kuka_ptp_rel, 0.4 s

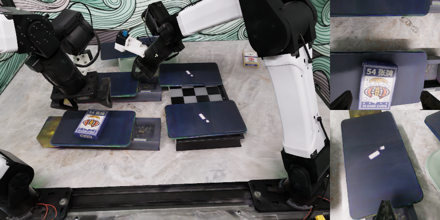R joints 38 122 90 -22 -24 -28, 378 77 86, 18 66 -73, 96 -27 -1, 0. L joints -32 69 50 -55 1 -30, 207 170 116, 24 -17 -96, -7 -99 15, 90. Camera -218 -13 508, 71 -1 -70, -3 -100 -2

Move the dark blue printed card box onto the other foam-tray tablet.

L: PTP_REL {A1 -3.84, A2 1.99, A3 -2.97, A4 1.87, A5 -0.58, A6 3.24}
L: GRIP(90.0)
